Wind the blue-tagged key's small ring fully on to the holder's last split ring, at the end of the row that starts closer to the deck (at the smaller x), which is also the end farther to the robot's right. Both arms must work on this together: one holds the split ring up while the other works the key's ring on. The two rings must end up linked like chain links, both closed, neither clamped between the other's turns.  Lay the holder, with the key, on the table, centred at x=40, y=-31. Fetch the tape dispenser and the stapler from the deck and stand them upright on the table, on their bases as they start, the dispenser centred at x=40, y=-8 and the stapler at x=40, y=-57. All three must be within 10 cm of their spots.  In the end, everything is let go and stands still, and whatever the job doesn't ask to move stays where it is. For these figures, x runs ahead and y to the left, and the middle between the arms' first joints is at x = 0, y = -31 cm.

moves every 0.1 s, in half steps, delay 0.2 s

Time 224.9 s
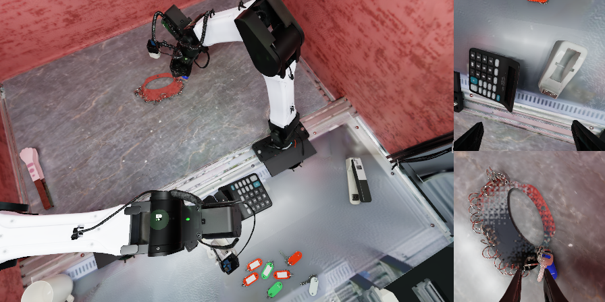C573 R451660377448585509513498599020 L490643247520598501419517443090

R514494482491498495500 L485532465503530524500
R513502484491498495500 L484534471502526522500
R509500487490498497500 L482532479503522520500
R507498488492498498500 L481534476502522517500
R505496491494500499500 L480536478502520517500
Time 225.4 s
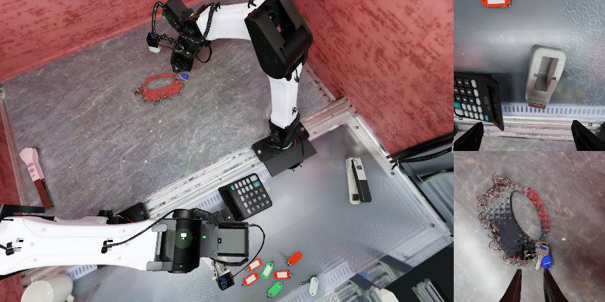C573 R453656377448585509513498599020 L489650240509600500409508459090

R504498493 L479532484502516517500
R502498496 L483530489501510514500
L484528492502508513500
L483528493502506510500
L483528493502506510500
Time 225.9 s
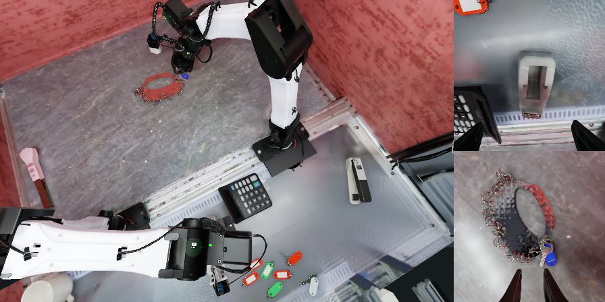C573 R453656376449586506512500599020 L488654238504600500406504466090

R499496502 L485528494502506510500
L487524495502506510500
L488520496503506508500
L488514496503504508500
L487512495503504508500
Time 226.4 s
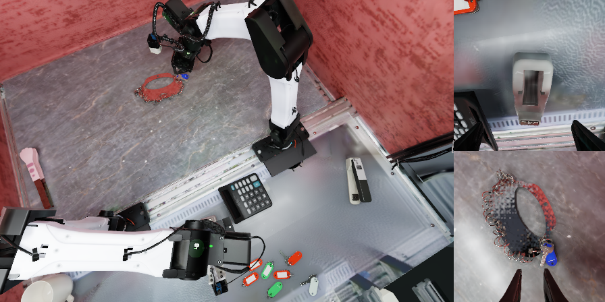C573 R453656375449586506513501599020 L487657237503600500405503468090

L486510497503504508500
L486510497502502510500
L487508500501502507500
L488506501501502507500
L489502499
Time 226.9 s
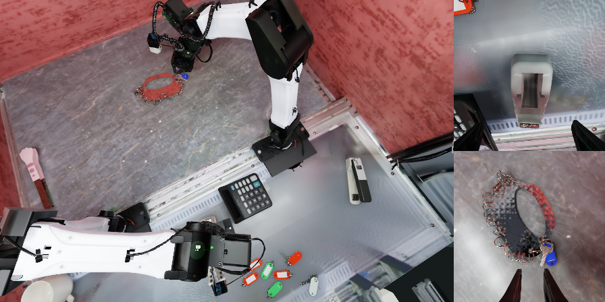C573 R453656375448585506513500599020 L487658237502600501405502469090

L493500501
L496500500
hold
hold
hold
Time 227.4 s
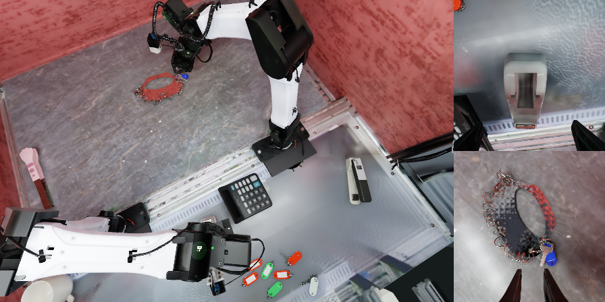C573 R453656375448585506513500599020 L485659237499600501405500470090

hold
L507516499
L512532499
L514546499498502499500
L514548499
L517540498499502493500
L519530499499502493500
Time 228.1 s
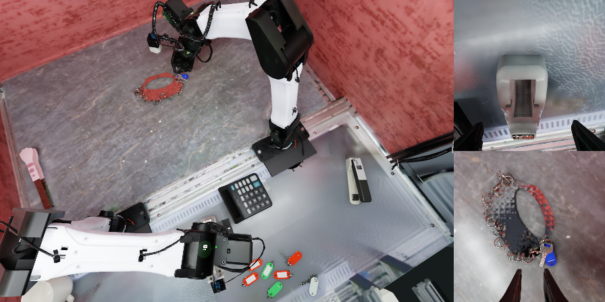C573 R453656376448585506513500599020 L485665237496600502405496471090

L519522499497500492500
L517520498499500493500
L512520499499500493500
L512520499498500495500
L512520499
